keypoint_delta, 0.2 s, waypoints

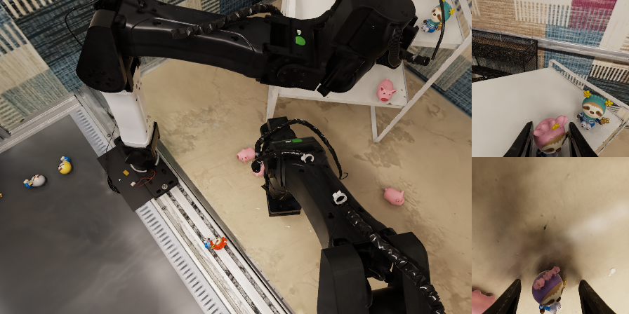R 103 679 211, 6 100 2, 9 2 -100, 61. L 256 335 410, 65 12 75, 76 -11 -64, 33. Camera 700, 0 91 42, 100 0 0

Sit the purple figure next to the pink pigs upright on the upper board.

R500500500500500505501500496 L507503499496500505502500498
